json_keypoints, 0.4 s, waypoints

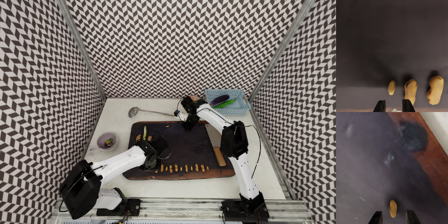R 427 -51 58, 8 10 -99, 81 -59 1, 27. L 175 156 69, 10 0 -100, 4 -100 0, 18. Camera -101 74 865, 63 0 -77, 1 -100 1
{"right": {"points": [417.0, -63.0, 177.4, 408.0, -36.7, 58.3, 446.0, -64.5, 58.6]}, "left": {"points": [162.7, 156.0, 188.5, 175.3, 137.3, 69.1, 174.0, 175.6, 69.1]}}

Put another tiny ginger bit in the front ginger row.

{"right": {"points": [417.6, -61.6, 166.8, 407.2, -36.7, 47.5, 445.0, -64.9, 47.7]}, "left": {"points": [163.8, 155.2, 199.8, 176.7, 136.7, 80.5, 175.3, 173.8, 80.3]}}
